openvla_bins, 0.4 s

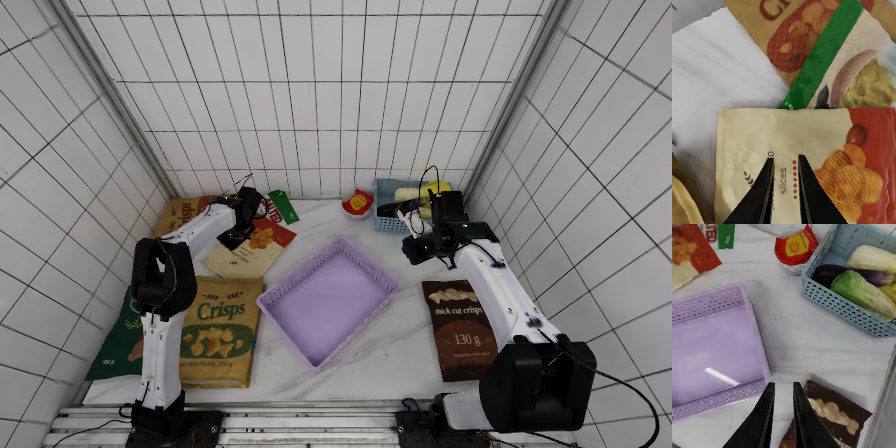R 194 64 740, -24 17 96, 90 -32 28, 21. L -340 55 916, -44 34 83, 54 -64 55, 20. Camera 801, 0 -65 -76

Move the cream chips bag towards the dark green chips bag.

128 128 128 128 128 128 58 129 147 141 127 128 128 57
